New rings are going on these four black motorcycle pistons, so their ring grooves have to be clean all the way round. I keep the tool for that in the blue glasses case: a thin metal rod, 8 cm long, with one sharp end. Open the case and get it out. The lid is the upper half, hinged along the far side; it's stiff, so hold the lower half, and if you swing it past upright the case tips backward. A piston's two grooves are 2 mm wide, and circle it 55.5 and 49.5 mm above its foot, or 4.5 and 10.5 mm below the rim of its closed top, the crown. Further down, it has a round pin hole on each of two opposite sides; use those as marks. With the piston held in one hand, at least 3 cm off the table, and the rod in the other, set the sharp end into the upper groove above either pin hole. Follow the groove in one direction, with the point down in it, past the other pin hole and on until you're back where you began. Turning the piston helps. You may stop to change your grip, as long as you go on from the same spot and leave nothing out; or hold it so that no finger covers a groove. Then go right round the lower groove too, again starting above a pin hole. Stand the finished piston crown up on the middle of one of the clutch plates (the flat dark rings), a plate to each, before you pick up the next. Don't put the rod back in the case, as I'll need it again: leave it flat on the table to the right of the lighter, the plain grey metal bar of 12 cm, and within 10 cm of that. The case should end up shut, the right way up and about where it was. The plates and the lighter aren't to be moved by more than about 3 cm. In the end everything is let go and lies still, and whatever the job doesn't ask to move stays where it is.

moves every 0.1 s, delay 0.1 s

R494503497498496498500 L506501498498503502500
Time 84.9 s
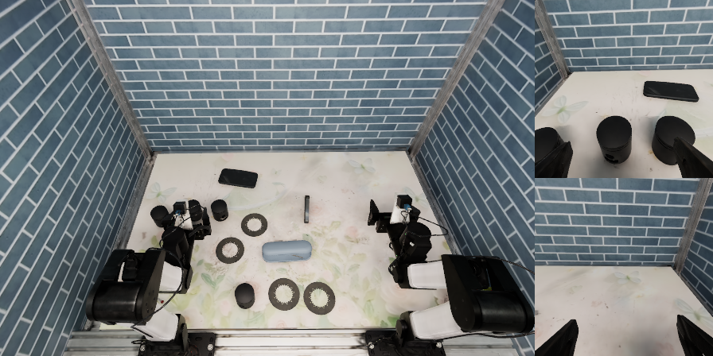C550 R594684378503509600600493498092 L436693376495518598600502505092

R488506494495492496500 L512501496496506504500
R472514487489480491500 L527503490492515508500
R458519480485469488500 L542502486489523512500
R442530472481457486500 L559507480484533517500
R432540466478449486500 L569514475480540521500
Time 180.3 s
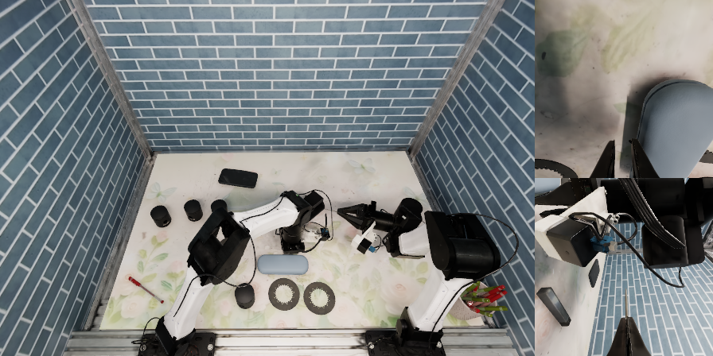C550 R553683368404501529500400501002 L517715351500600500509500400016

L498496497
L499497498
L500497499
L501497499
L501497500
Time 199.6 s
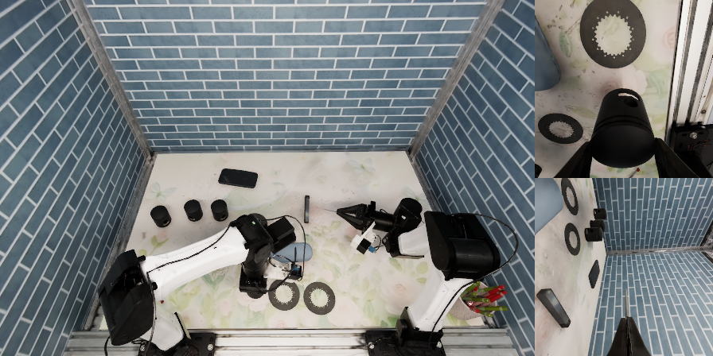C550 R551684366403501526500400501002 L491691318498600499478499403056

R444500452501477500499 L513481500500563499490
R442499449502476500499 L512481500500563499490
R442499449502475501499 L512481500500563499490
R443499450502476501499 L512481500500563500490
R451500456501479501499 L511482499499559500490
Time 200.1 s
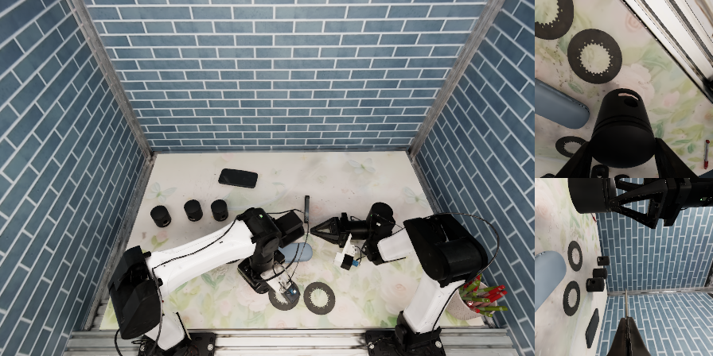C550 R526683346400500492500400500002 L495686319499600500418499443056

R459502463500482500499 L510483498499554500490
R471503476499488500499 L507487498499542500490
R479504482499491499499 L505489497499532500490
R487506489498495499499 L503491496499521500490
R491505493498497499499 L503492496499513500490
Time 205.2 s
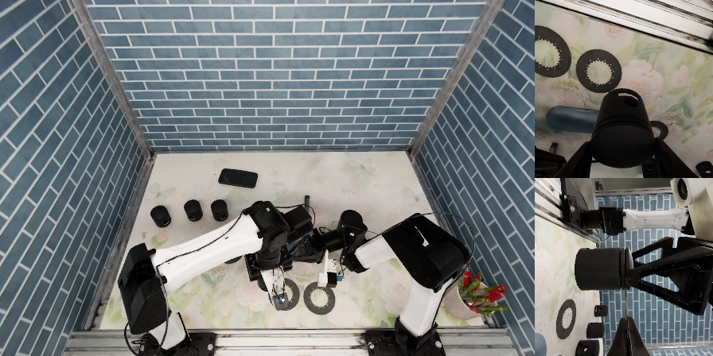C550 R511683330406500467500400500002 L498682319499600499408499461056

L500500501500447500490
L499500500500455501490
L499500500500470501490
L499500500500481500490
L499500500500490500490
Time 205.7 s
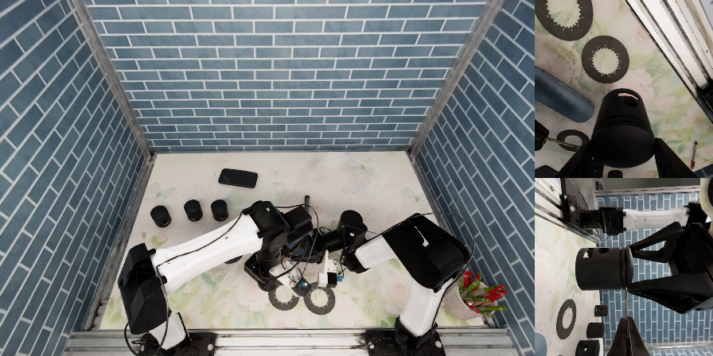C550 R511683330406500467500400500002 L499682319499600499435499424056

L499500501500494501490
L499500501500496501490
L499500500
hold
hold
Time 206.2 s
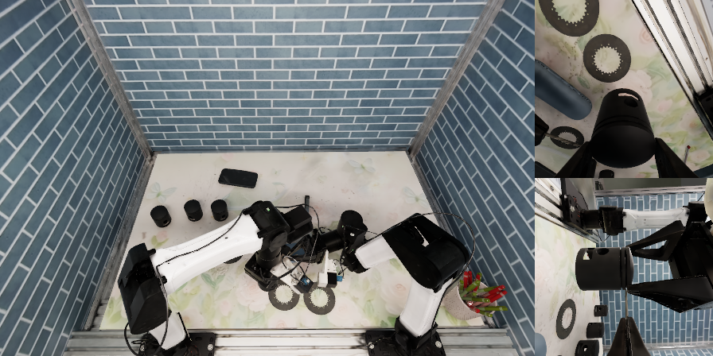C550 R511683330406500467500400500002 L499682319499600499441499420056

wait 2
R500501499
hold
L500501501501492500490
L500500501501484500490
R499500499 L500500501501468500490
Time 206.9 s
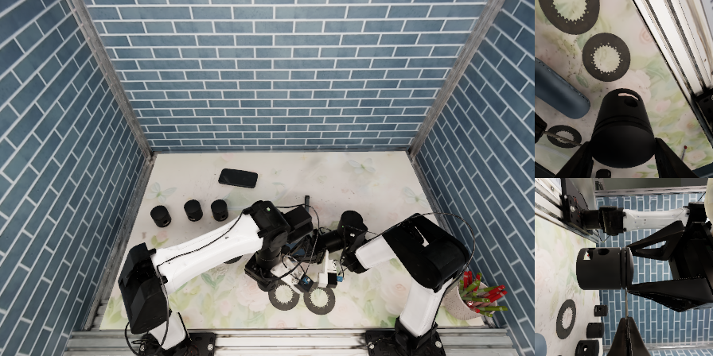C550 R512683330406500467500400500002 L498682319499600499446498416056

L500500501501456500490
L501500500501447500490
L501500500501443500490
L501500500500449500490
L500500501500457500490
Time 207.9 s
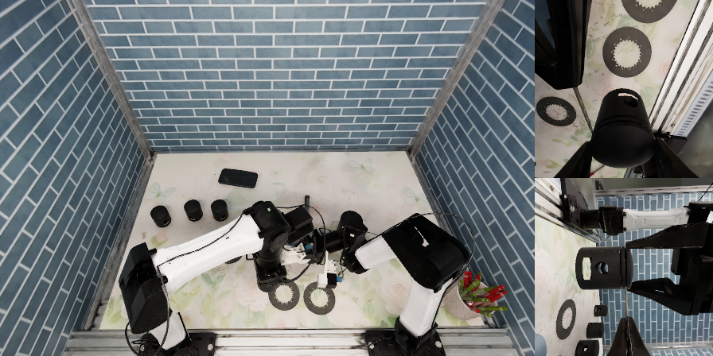C550 R511683330406500467500400500002 L499682319498600499524499403056

hold
hold
hold
R501500502
R502500504500501499499
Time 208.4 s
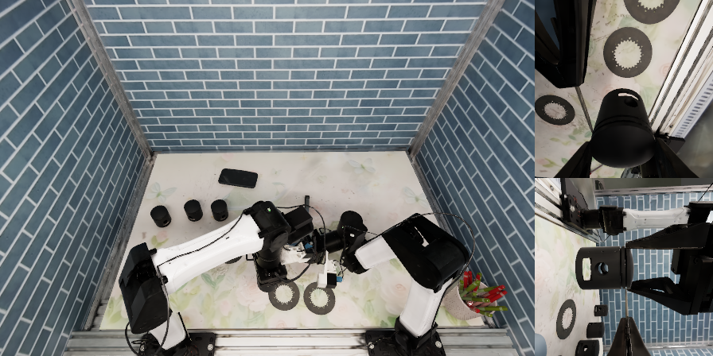C550 R511683330405500467500400500002 L499682319498600499525499403056

R503499506500502500499
R503499508
R503498508501503501499 L501498500500511499490
R503497508501503501499 L500498500500521499490
R502497507 L499498499500540500490
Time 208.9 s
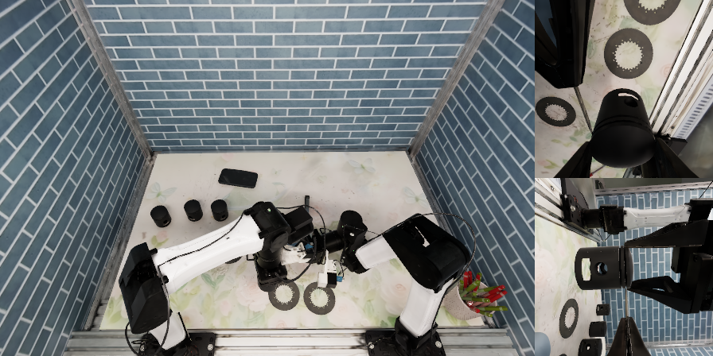C550 R512683331405500468499400502002 L499682319499600500520500402056

R502497506 L499498499500555500490
R501497505 L499499499500565500490
R501497505502502501499 L499499499500571500490
R501497505 L499499499500573501490
R501497504 L499499498499575501490
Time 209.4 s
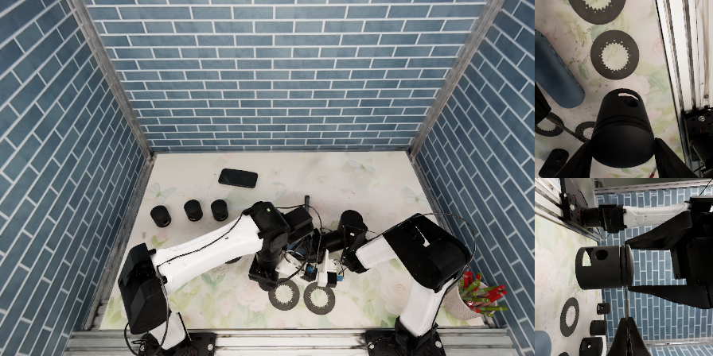C550 R512683331405500469499400502002 L499682319500600500452500413056

R501497503 L498500499499575501490
R500497501 L498500498499576501490
R500497500 L499499498499566501490
R499497500 L499499497499556501490
R500497499 L498499498499537501490
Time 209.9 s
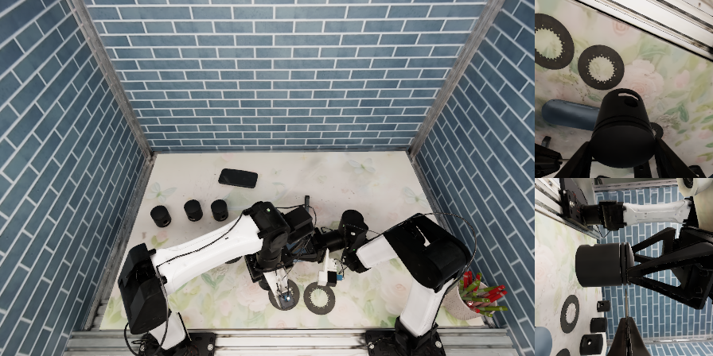C550 R512683332405500470499400502002 L499682320500600500403500475056

R500497499 L498500498499523501490
R500497499 L498500498499513501490
R500498499 L498500497498507501490
L498500497498505501490
L498500497498503501490
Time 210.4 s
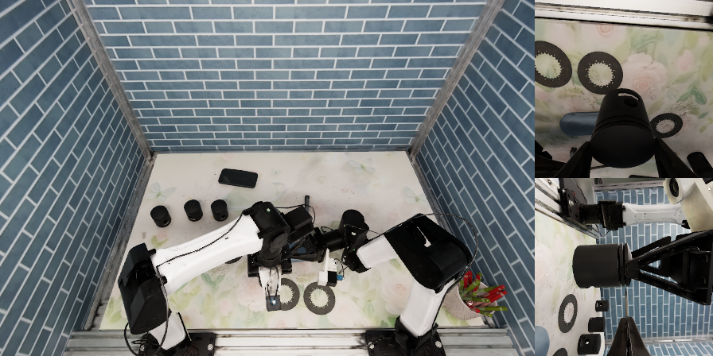C550 R512683332405500470500400501002 L499682320500600501400500493056

L498499496498502501490
L498499497
L498500497
L499499497
L500499498
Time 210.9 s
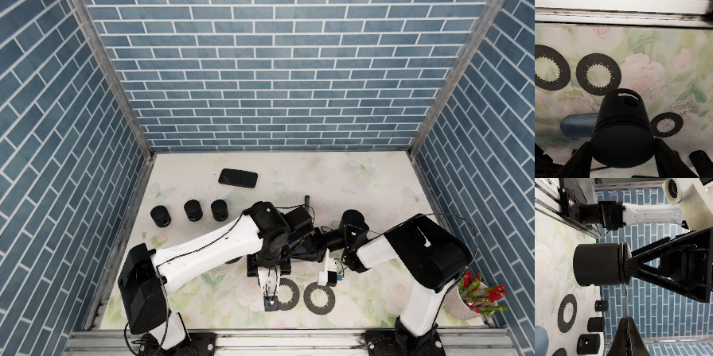C550 R512683332405500470500400500002 L499682320499600500400499495056

hold
hold
hold
hold
hold
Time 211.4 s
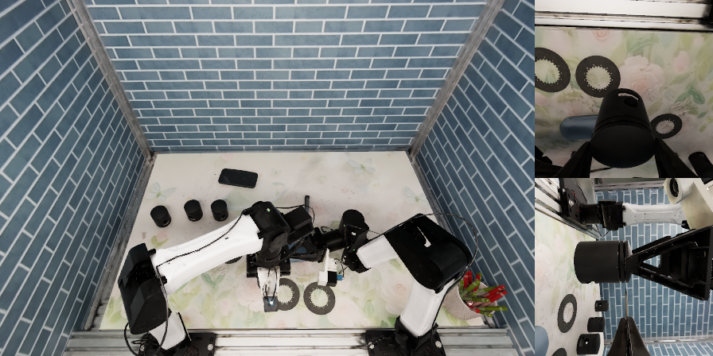C550 R512683332405500470500400500002 L499682319499600499400499495056

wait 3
R499501497500498500499 L500501500500497500490
R498501495500497500499 L500501500500494500490
R498501494500497500499 L500501500500494500490
R497501494500496500499 L500501500500496500490
R498501494500497500499
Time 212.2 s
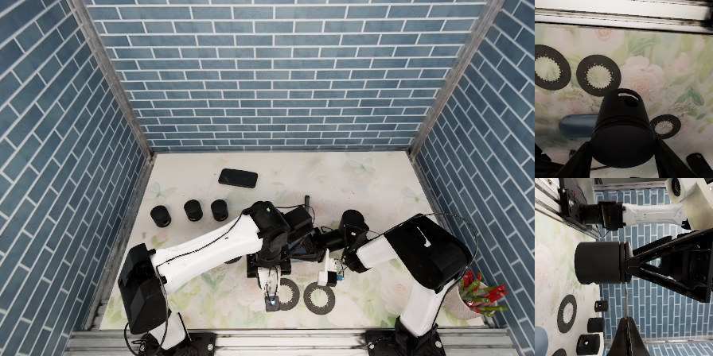C550 R512683331405500470500400500002 L499681319499600499400499492056

R498501496
R499501497
R499501497
R499501497
R499501497
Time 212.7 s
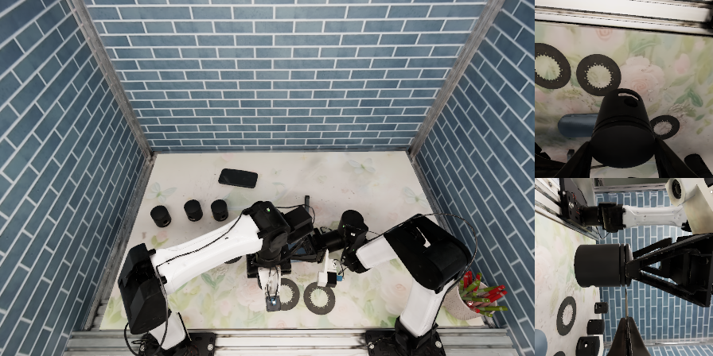C550 R512683331405500469500400500002 L499681319499600499400499490056

R499501498
hold
hold
hold
hold
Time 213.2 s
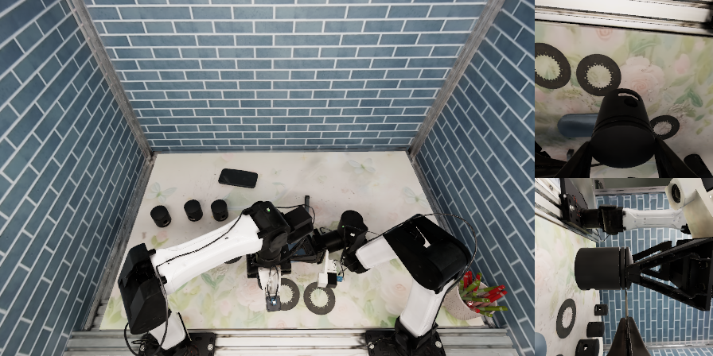C550 R512682330405500468500400500002 L499681319499600499400499490056

hold
R499501500 L500501500500491500490
R499501499 L500501500500483500490
L500501500500468500490
L500501500500456501490
L499501501500447501490
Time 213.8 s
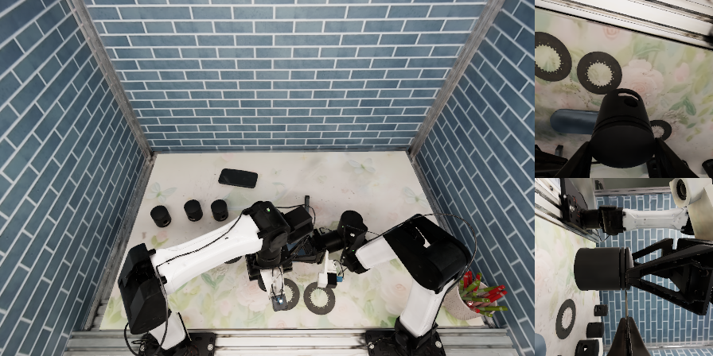C550 R511682330405500467500400500002 L499681319500600499406499467056

L499501501501442501490
L499501501501440501490
L499501501501439501490
L499501502501447501490
L499501502501456501490
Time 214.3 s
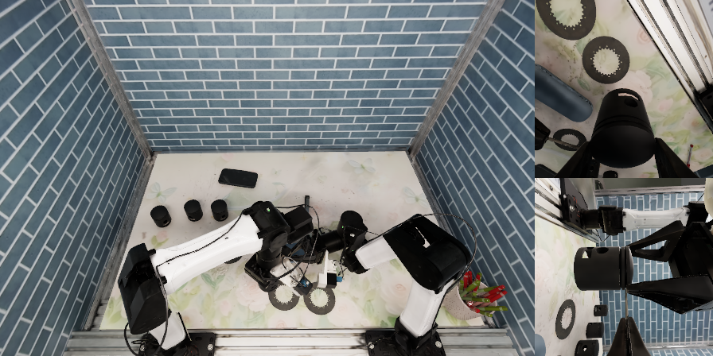C550 R511682330405500467500400500002 L499681319500600499443499418056

L499501502501471501490
L499501502501483501490
L499501502501491501490
L499501502501495501490
L499501502
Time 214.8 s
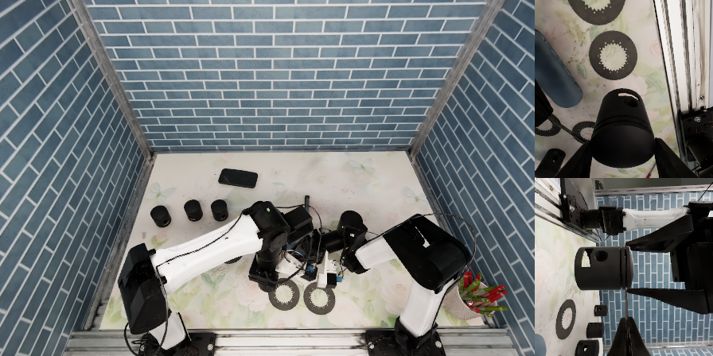C550 R511683330405500467500400500002 L499681319500600499470499405056

L499501502
L499501502
L499501502
L499501502
hold
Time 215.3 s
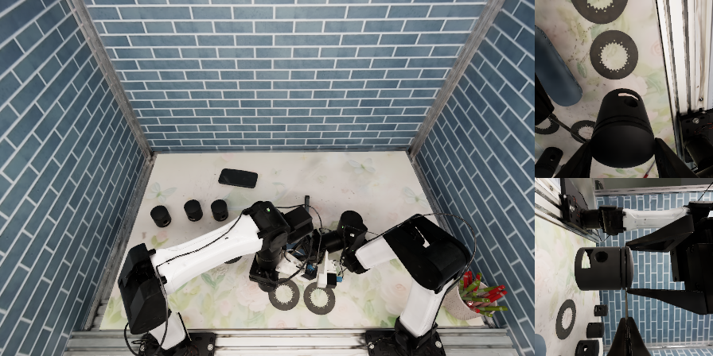C550 R511683330405500467500400500002 L499681319499600499472499404056

hold
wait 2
R500500499500499500499 L499501500500492500490
L500501500500484500490
L500501500500469500490
L501500500500457500490
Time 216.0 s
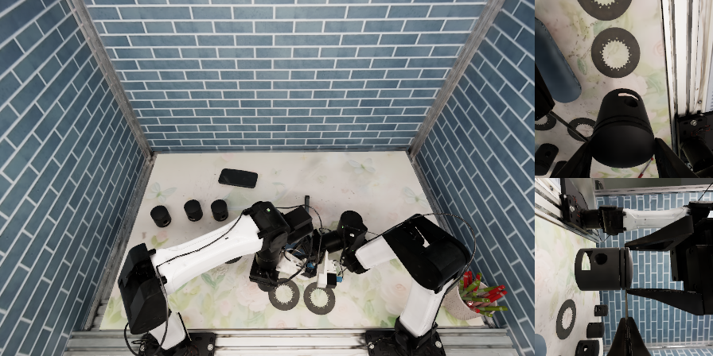C550 R511683330405500467500400500002 L498682319499600500483499401056

L501500500500448500490
L501500500500444499490
L501500500500441499490
L501500500500440500490
L501499500500440499490
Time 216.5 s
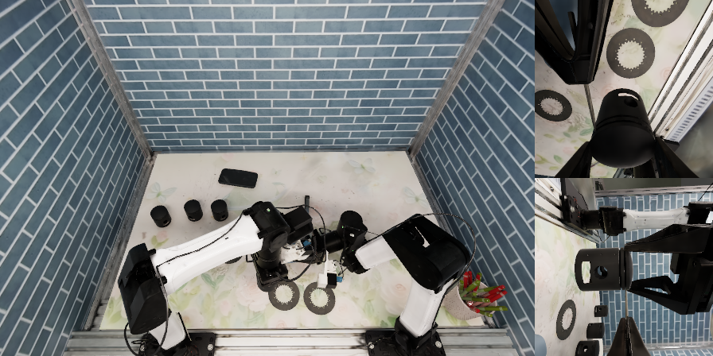C550 R511683330406500467500400500002 L498682319498600500546500411056

L501499500500440499490
L501499500500448499490
L502499499500456499490
L502499499500471499490
L501499500500482499490
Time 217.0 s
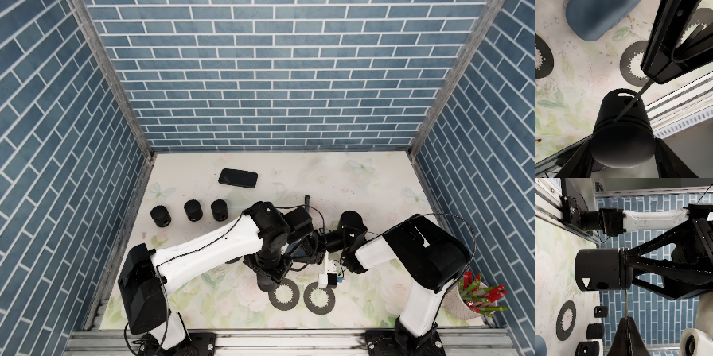C550 R511683329406500466500400500002 L499682319498600499586501449056

L501499500500491499490
L501499500500495499490
hold
hold
hold
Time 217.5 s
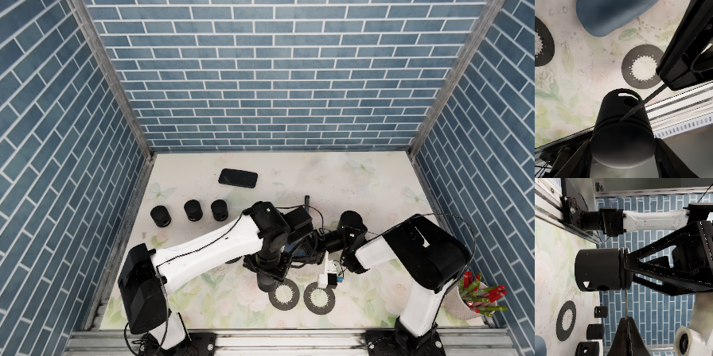C550 R511683329406500466500400500002 L499682319498600499591501459056

hold
R504499508500503500499
R508499515500506500499
R517499519500509500499 L501500504500503500490
R524499520500512500499 L500500509500505500490
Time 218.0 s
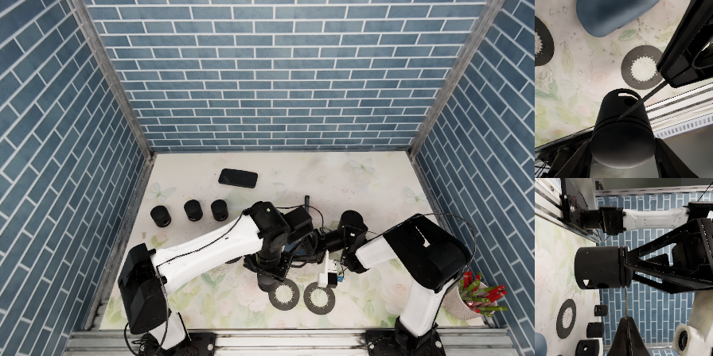C550 R512683331405500468500400500002 L499682319499600499591501460056

R527500517500516500499 L500500516500510500490
R527499513500519500499 L499501524500514500490
R523495512502525501499 L500501533500520500490
R519493514504530501499 L501500538500525499490
R514494514504534501499 L502499539500529499490
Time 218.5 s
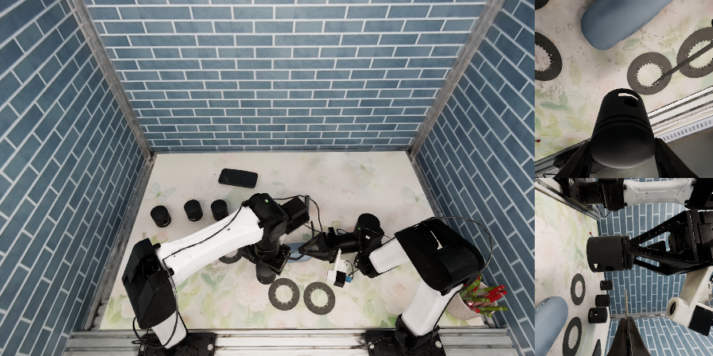C550 R522685336400501492498400503002 L498683328498600499585501448056

R510494516504536501499 L501499538500532499490
R507494518504537501499 L500500535500535500490
R504494517504538501499 L499500533500536500490
R504493518504538501499 L498500531500537501490
R505493518504539502499 L497500530500537501490
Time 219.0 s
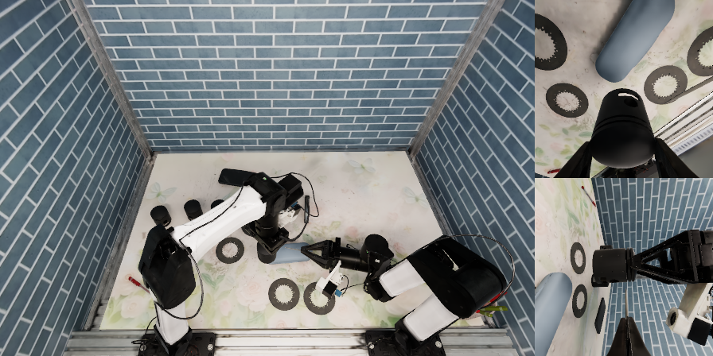C550 R522686337404504526497400503002 L498683341500600500565500424056

R506492520504540502499 L497500529500538501490
R506491520504541502499 L496501528499538501490
R507489521504541503499 L496501526499539502490
R509488521504542504499 L496501524499539502490
R508488522504542504499 L497501522499540502490
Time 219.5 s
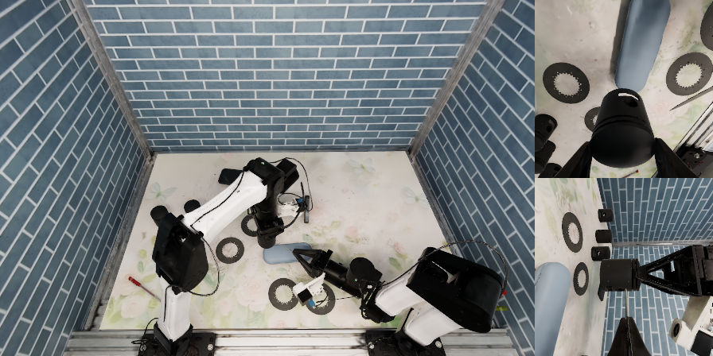C550 R517688337421507562494400503002 L498684353500600500524500403056

R506487522504542505499 L496500521499540501490
R505485520504541506499 L496500520499541501490
R505486517504540506499 L495501518499541502490
R505488515503539505499 L496501516499542502490
R504490513503538505499 L496502514499542502490
